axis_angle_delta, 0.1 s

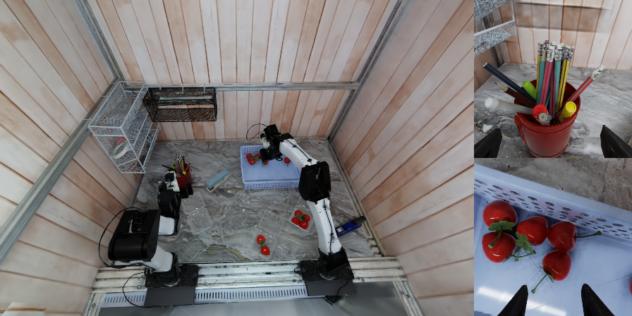R 544 -134 73, 36 11 -93, 30 -95 1, 53. L 377 316 130, 98 6 -17, 7 -100 4, 94. Camera -125 51 900, 63 -2 -78, -3 -100 -1

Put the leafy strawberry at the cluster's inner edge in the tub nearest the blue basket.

right position: 0.5 0.0 -1.4; rotation: 0.04 -0.84 -0.54 0.3; gripper: 5.4
left position: 0.0 0.0 0.0
